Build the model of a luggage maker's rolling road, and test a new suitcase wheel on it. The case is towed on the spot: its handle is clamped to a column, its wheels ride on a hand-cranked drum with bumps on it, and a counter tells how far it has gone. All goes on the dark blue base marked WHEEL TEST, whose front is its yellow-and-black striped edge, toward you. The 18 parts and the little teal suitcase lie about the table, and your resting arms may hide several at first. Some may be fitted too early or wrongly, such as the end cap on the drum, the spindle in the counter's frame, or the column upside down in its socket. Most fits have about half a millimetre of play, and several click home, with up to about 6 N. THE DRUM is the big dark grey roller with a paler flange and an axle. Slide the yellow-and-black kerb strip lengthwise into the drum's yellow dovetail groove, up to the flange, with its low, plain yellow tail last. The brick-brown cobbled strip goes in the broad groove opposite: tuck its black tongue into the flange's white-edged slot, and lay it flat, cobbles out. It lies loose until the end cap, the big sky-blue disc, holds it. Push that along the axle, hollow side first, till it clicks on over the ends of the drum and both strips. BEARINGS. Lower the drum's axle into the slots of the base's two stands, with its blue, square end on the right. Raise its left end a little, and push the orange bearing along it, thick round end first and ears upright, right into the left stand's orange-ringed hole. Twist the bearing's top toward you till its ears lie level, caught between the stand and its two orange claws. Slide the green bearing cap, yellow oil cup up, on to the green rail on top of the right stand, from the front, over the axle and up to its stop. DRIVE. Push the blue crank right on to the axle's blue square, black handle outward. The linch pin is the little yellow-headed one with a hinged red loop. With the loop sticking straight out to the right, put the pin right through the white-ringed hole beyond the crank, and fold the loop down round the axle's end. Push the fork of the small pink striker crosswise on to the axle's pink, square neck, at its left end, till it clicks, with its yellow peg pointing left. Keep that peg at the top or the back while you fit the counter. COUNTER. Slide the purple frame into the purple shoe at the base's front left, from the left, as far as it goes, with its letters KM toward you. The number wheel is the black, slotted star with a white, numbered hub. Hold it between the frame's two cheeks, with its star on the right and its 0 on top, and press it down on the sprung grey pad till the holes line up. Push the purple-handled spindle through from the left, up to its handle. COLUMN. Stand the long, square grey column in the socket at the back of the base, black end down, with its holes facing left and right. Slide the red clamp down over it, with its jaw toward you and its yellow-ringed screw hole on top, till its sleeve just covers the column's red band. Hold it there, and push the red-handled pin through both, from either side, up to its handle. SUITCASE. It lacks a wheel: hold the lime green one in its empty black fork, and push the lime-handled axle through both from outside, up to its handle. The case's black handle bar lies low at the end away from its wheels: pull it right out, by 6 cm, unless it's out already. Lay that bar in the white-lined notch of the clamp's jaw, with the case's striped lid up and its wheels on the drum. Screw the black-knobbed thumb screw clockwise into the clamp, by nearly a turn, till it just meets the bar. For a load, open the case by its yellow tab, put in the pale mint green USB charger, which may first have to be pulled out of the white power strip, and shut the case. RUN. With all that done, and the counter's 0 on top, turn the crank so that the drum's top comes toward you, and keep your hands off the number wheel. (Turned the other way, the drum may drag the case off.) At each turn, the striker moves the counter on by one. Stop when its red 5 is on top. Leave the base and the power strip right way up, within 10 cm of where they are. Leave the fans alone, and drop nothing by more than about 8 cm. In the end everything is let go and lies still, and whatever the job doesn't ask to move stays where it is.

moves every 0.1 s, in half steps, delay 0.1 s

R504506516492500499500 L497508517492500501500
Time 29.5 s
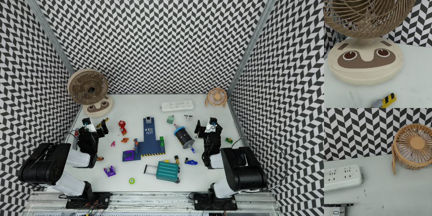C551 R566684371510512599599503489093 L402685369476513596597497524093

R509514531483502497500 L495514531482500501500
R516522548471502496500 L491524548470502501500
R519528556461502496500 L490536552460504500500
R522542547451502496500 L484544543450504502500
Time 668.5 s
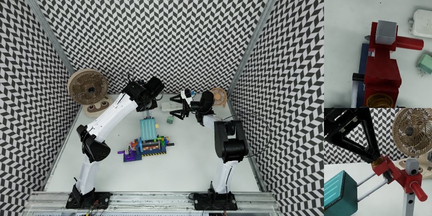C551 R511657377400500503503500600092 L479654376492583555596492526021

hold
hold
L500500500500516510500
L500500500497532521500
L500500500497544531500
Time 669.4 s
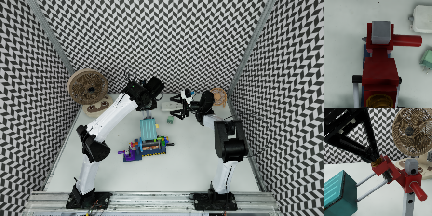C551 R511657377400500503503500600092 L479654376492583555598498518021

hold
L500500500500516510500
L500500500497532521500
L500500500497546531500
L500500500496554537500
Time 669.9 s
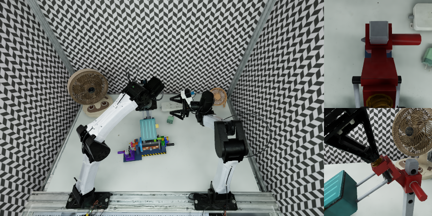C551 R511657377400500503503500600092 L479654376492583555599502511021

L500500500500500500500
L500500500500500500500
hold
hold
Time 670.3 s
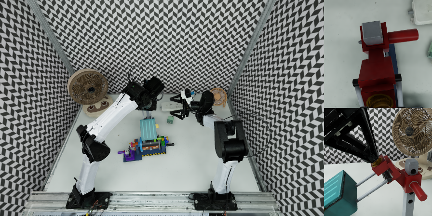C551 R511657377400500503503500600092 L479654376492583555600508502021

hold
L500500500498516510500
L500500500497532523500
L500500500497546531500
L500500500500500500500
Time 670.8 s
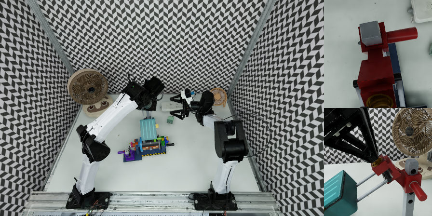C551 R511657377400500503503500600092 L479654376492583555599512496021

L500500500500500500500
hold
hold
hold
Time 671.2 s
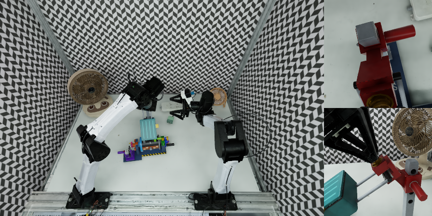C551 R511657377400500503503500600092 L480654376492583555599514493021

L500500500498516510500
L500500500497532523500
L500500500497546531500
L500500500500500500500
L500500500500500500500
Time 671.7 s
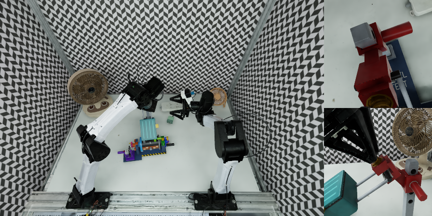C551 R511657377400500503503500600092 L480654376492583555596521482021

hold
hold
hold
L500500500500516510500
L500500500497530521500
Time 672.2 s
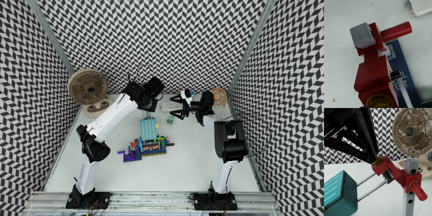C551 R511657377400500503503500600092 L480654376492583556596521483021

L500500500497544531500
L500500500495552535500
L500500500496556537500
L500500500496556539500
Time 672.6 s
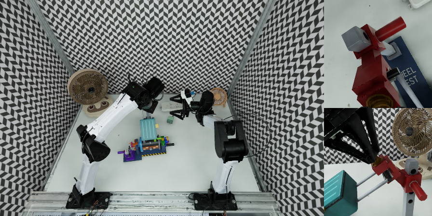C551 R511657377400500503503500600092 L480655376492583556588532465021

L500498500496558539500
L500498500494558539500
L500496500494558539500
L502498498494560539500
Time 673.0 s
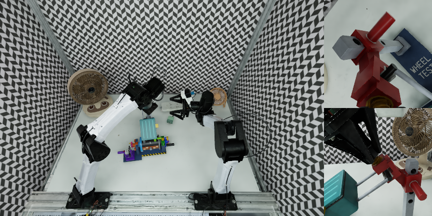C551 R511657377400500503503500600092 L480655376491583556569545444021

L500500500500500500500
L500500500500500500500
L500496500501494496500
L500496500
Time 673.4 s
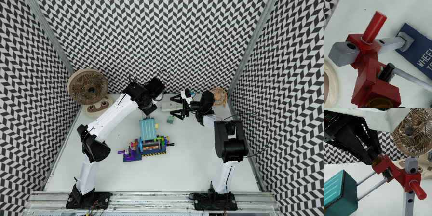C551 R511657377400500503503500600092 L479655376491583555560549437021

L500496500
L500496500500516510500
L500496502497532521500
L500496500496544529500
L500496500495550533500
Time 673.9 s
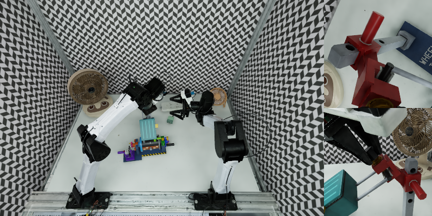C551 R511657377400500503503500600092 L479655376491583555552552432021

L500496500495554535500
L500496500496556537500
L500496500496556537500
L500494502496556537500
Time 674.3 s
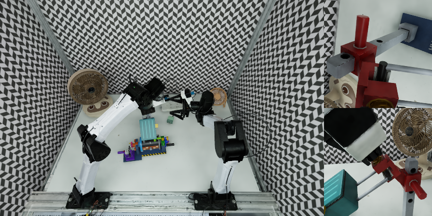C551 R511657377400500503503500600092 L480656376491583555524556421021

L500494500496556537500
L502494500496558537500
L500494500496558537500
L502494500496558537500
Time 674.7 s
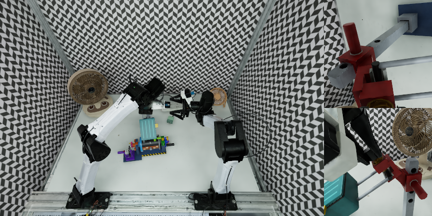C551 R511657377400500503503500600092 L480656376490583555492555417021

L500494500496556537500
L502492500496556537500
L502492500496556537500
L502492500496558537500
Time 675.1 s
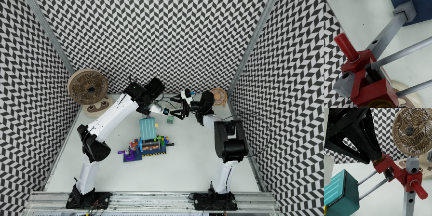C551 R511657377400500503503500600092 L479656376490583555461548421021

L502492500496558537500
L502492502496558537500
L502492502496558537500
L502492502496558537500
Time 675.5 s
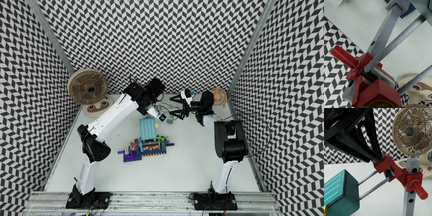C551 R511657377400500503503500600092 L479656376490583555434536434021

L502490500498542525500
L502490500498526514500
L502492500501514506500
L502492500500508502500
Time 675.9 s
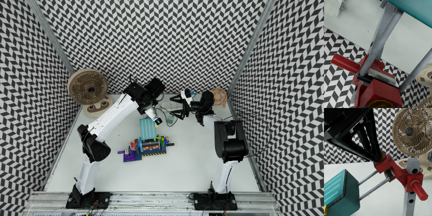C551 R511657377400500503503500600092 L479656376490583555419526447021

L502492500
L500490498
L500490498
L502490498
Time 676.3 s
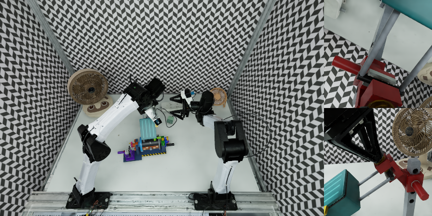C551 R511657377400500503503500600092 L480656376490583555417524449021

L500490498
L500492500
L500494502
L500494502
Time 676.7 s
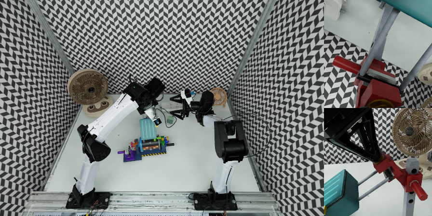C551 R511657377400500503503500600092 L480656375491583555417524450021

L502494502
L502494502
L500494502
L501496504
L500496502
L502496502
L500496502
L500496502
L500496502
L500496502
L500496502
L500496502
L500496502
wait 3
L500498502502500500523
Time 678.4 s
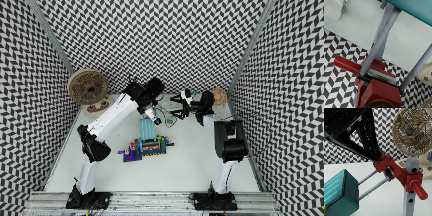C551 R511657377400500503503500600092 L480655375491583555417525450021

L500498502502500500523
L500500500500500502514
L497504496
L495504495
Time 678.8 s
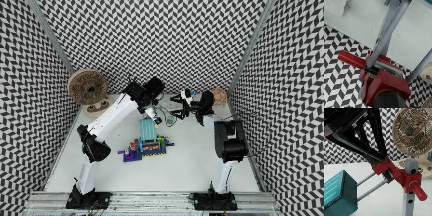C551 R511657377400500503503500600092 L480654376492582557418527450043

L495512493494500503500
L497512492494502503500
L497512492494502503500
L497510494499464478500
L497506494504428451500
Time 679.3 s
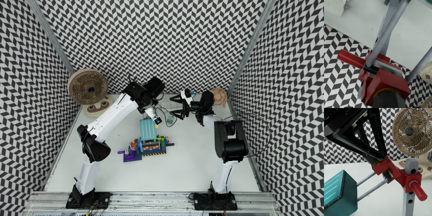C551 R511657377400500503503500600092 L480655376491582557418527449043

L500502498509396428500
L502502500511380415500
L502498500512372409500
L502498500514368407500
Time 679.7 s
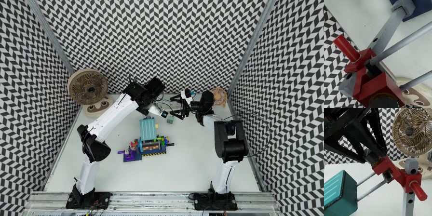C551 R511657377400500503503500600092 L479655376490583556459548422043

L502498500514366405500
L504498501514364405500
L504498501514364405500
L504498501515364404500
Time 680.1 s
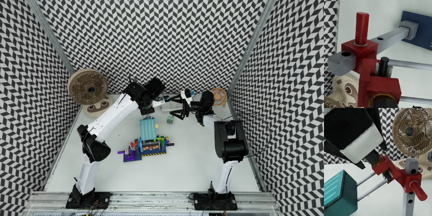C551 R511657377400500503503500600092 L479655376490583555534555424043

L505502503515364404500
L505502503515364404500
L507502503515364404500
L507500505515364403500
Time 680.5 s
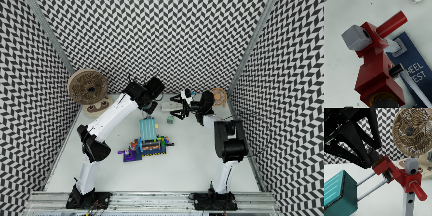C551 R511657377400500503503500600092 L479655375490583555590531470043

L507500505515364403500
L505500505515364404500
L505500505511400429500
L505500505509438456500
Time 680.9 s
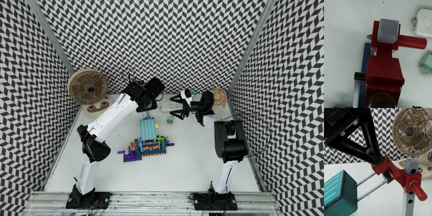C551 R511657377400500503503500600092 L479655375490583555594490532043

L505500505506468477500
L505500505504482487500
L503498506503490491500
L503496506503494495500
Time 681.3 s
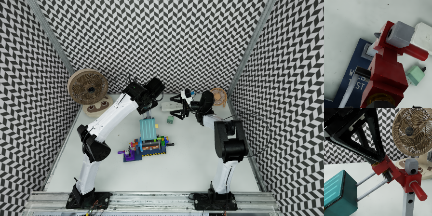C551 R511657377400500503503500600092 L479655375490583555584478549043

L503496506
L503496506
L503498506
L503502504
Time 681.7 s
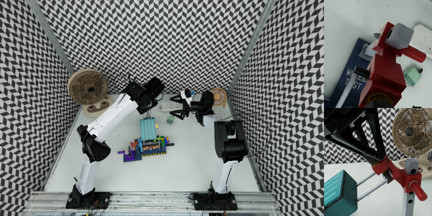C551 R511657377400500503503500600092 L479655375491583555582475551043

L502504502
L500504502
L500504502
L500504502
L500504500
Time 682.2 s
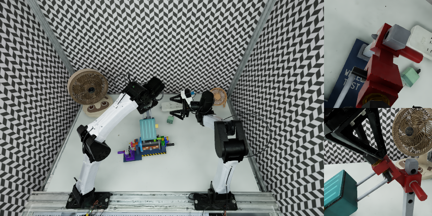C551 R511657377400500503503500600092 L479654376491583556582474551043

L498504500
hold
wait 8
L497502496500502498500
L495502495
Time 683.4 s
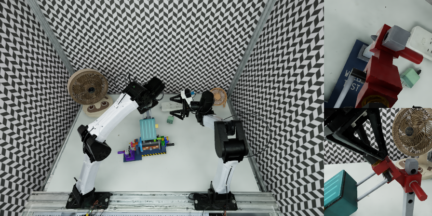C551 R511657377400500503503500600092 L479655376491583556583475551043

L495500497
L498478500506502489500
L498468502508502487500
L500466502508502487500
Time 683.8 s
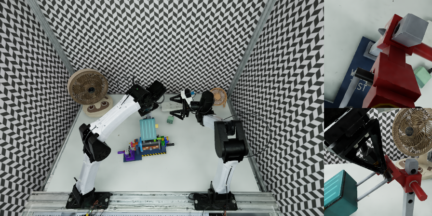C551 R511657377400500503503500600092 L479660376488584553584480550043

L502464500508502487500
L500468498506500489500
L499468496504500489500
L499466496504500489500
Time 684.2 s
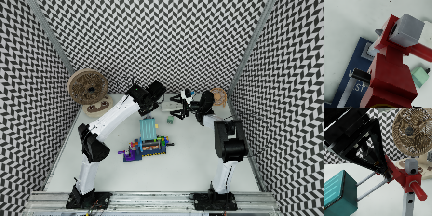C551 R511657377400500503503500600092 L479660376489583554584479550043

L499466496506500489500
L498466498506500489500
L498472498505500491500
L498490500
